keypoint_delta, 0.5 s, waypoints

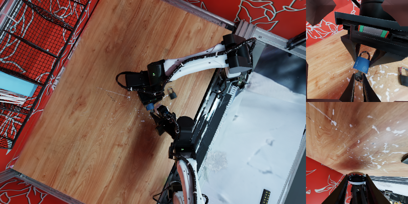R -15 778 55, -9 88 -47, 91 26 31, 37. L 6 773 12, -66 49 57, 73 25 63, 18. Camera 872, 0 100 8, 100 0 0

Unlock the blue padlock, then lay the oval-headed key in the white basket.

R504497490544507502476487480 L518518508455453485486451509
